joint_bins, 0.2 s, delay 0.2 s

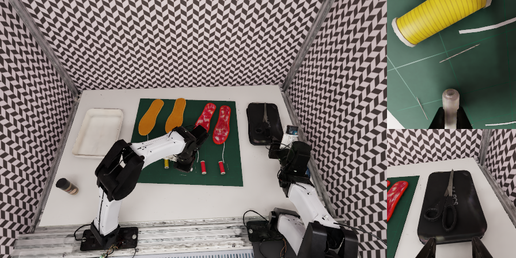R joints -14 56 17 17 -7 -1, 320 -361 130, 91 -10 -39, -12 -99 -3, 38. L joints -48 118 86 -57 -1 -115, 261 20 23, 1 0 -100, 92 -38 1, 15. Camera -94 8 877, 54 -3 -84, -5 -100 1

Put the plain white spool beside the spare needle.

128 128 128 128 128 128 101 127 129 129 127 125 127 102
